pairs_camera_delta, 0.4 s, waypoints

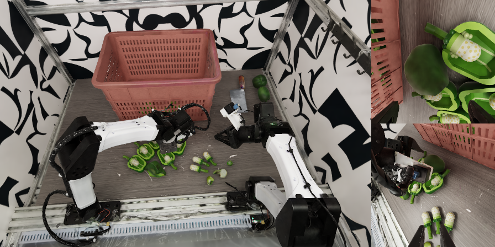R 126 46 768, -75 9 66, 60 -33 73, 19. L -86 58 875, -13 10 99, 20 98 -8, 83. Camera 841, -2 -57 -82

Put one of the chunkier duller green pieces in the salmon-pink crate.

R: position x=+0 y=+0 z=+0 rotation rx=+0.0 ry=+0.1 rz=+0.0 grip=-1 | L: position x=-5 y=+3 z=+66 rotation rx=+0.7 ry=+0.8 rz=-0.5 grip=-1
